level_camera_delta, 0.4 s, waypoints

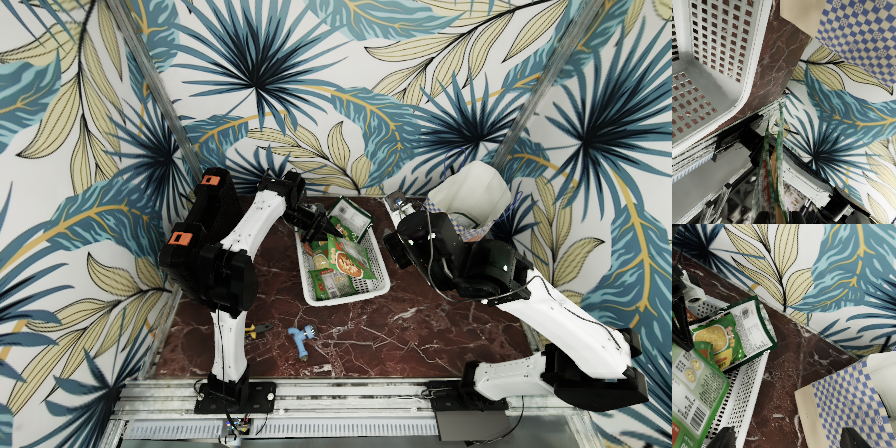R 150 470 371, -15 47 87, 85 -39 35, 55. L 18 634 459, 86 47 -20, 51 -76 40, 9. Camera 880, 2 78 62, 100 -2 0

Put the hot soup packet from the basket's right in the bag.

R473511459502483486505 L495478486472492493491
